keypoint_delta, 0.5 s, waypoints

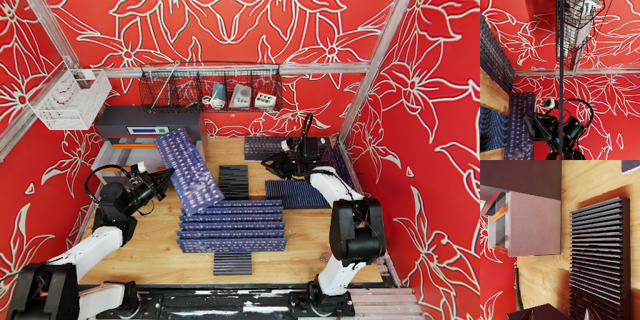R 90 690 553, -76 48 44, 54 84 1, 36. L -240 618 470, 67 -4 74, -1 -100 -5, 2. Camera 873, -1 76 64, 100 2 0

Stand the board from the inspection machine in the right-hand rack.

R500460461480408476440432480 L541476539558512423558504421
